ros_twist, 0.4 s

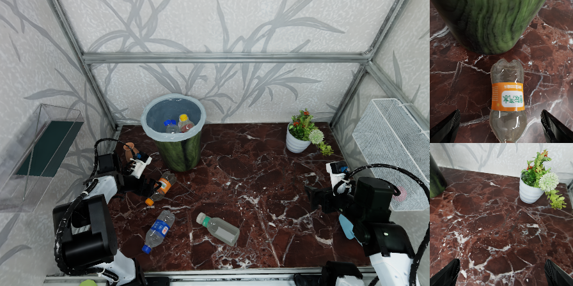R 247 -283 237, 82 18 -54, 21 -98 0, 90. L 355 308 94, 50 -47 -72, -51 -84 19, 90. Camera -109 60 886, 64 -1 -77, -1 -100 0

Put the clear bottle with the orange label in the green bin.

right_twist: {linear: {x: 0.000, y: 0.000, z: 0.000}, angular: {x: 0.00, y: 0.00, z: 0.00}}
right_gripper: {position: 0.091}
left_twist: {linear: {x: 0.000, y: 0.000, z: 0.000}, angular: {x: 0.01, y: -0.01, z: 0.00}}
left_gripper: {position: 0.091}
